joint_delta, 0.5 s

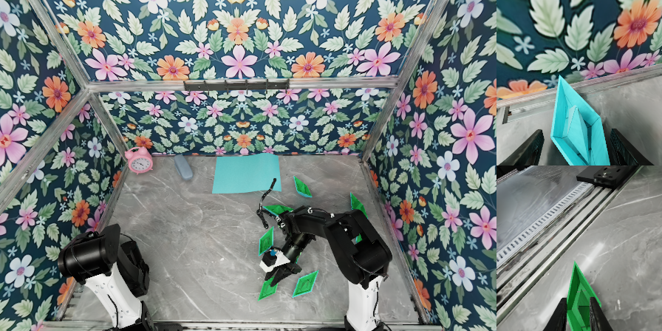R joints 30 113 63 -66 -53 -108, 151 -64 72, -63 57 -53, 75 64 -20, 21. L joints 19 111 8 73 -48 -24, 217 515 32, 29 89 -34, 95 -31 0, 66. Camera -85 -24 910, 65 4 -76, 2 -100 -3

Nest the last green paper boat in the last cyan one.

R500528476557499514499 L500500500500500500499
